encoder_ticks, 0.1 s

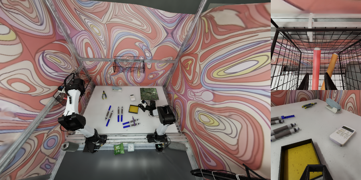R joints 7 100 28 41 -51 -23, 338 -135 83, 46 83 -32, 87 -49 -2, 24. L joints 16 93 104 -79 -54 -64, 282 521 332, -1 83 -56, 100 1 -1, 24. Camera -135 -55 921, 66 -3 -75, -2 -100 3
2125,3181,2370,2516,1471,1786,24,2227,3111,3231,1146,1438,1321,24

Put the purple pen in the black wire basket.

2125,3181,2370,2516,1471,1786,0,2178,3077,3226,1150,1400,1352,24
